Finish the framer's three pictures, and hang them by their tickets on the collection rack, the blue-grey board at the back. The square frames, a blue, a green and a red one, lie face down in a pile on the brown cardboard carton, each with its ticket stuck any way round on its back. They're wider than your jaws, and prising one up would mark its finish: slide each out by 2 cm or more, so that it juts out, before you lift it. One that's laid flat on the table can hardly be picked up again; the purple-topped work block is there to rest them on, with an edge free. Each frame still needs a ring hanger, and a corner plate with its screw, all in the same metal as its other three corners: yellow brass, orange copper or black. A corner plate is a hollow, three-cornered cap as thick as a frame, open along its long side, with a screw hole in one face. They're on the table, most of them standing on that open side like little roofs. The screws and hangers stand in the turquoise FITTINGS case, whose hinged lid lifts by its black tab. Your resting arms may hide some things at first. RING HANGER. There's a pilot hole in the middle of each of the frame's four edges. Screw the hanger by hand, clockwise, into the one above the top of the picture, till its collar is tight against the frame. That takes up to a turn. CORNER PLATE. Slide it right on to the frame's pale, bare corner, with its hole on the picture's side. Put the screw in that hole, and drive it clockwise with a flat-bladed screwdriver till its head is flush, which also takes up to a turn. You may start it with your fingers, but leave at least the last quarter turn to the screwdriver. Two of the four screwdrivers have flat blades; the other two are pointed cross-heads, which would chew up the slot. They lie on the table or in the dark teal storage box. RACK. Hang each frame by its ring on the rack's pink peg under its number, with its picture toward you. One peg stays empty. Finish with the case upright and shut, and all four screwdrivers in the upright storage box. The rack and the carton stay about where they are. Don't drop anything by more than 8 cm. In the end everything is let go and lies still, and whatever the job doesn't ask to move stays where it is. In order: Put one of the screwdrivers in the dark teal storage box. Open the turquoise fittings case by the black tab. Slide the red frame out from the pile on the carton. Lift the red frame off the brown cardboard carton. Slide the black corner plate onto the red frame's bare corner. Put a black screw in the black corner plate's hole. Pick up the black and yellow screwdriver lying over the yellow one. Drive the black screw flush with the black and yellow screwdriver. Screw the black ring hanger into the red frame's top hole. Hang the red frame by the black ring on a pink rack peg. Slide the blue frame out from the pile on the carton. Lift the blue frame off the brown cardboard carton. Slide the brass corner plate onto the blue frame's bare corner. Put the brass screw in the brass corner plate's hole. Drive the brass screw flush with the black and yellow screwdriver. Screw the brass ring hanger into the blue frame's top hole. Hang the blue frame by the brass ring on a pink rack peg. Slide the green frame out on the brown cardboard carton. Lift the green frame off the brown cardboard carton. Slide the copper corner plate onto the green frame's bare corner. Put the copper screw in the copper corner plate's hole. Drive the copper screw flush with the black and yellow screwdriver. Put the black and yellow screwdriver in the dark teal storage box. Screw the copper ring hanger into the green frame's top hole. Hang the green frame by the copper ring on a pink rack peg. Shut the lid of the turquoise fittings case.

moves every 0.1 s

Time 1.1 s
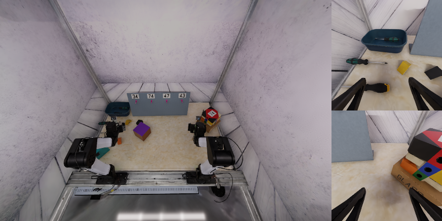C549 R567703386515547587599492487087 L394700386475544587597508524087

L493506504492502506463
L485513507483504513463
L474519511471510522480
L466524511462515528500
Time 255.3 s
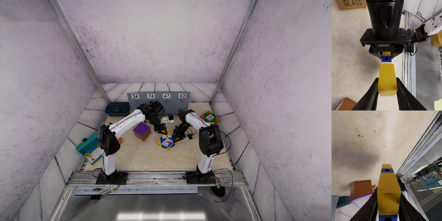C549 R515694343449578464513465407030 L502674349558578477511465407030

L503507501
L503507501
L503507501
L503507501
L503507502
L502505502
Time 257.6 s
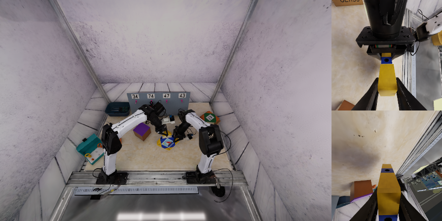C549 R515694343449578464513466407030 L504677349556579475511463408030

L499505499
L499504500
L499502500
hold
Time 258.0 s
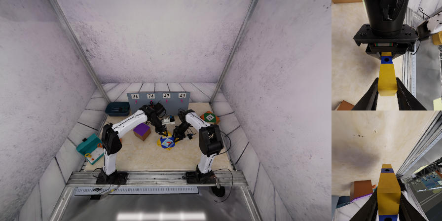C549 R515694343449578464513466407030 L503678348556579475511463408030

hold
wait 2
L501502501501500499500
L502505500503500497500
L503507500504499496500
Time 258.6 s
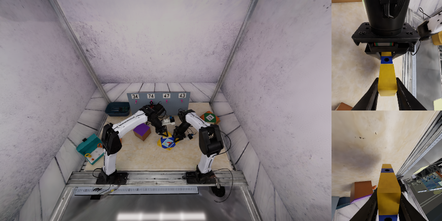C549 R516695343451580464512466407030 L504680348557578475510463408030

R498498499 L502507500505499496500
R497497499 L501505500505499498500
R496497499 L500505499503499499500
R496497499 L499506497
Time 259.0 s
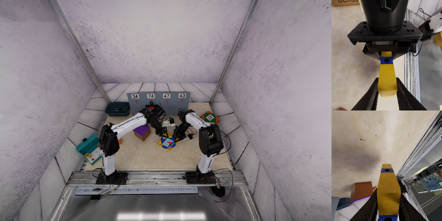C549 R517695343452580464512466407030 L505682347559577477509465407030

R496497499 L497505497
R496497499 L497504497
R496497499 L497504498
R496497499 L498503498
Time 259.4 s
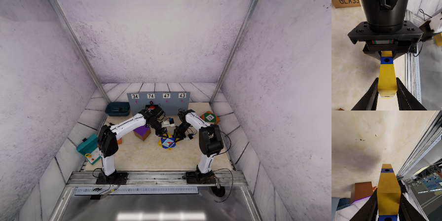C549 R517695343452580464512465407030 L504682347560577478510466407030

R496497499 L498503498
R497498499 L498503498
R497498500 L498503498
R497498500 L498504498
R498498500 L498504498
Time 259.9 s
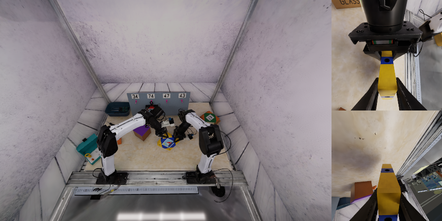C549 R516695343451579464512465407030 L504681347561577479510466406030

R498499500 L498505498
L498505498
L499504498
L499504498
L499504498
L499504498
L499504498
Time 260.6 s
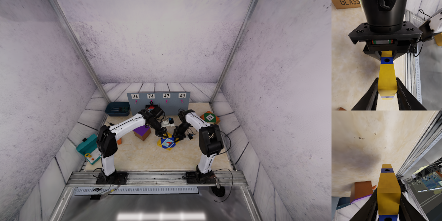C549 R516695343450579464512465407030 L504681347561577479510466406030

L499504498499500502517
L499504498499500502517
R502501500 L499503498499500501512
R511508501503499491490 L500497502
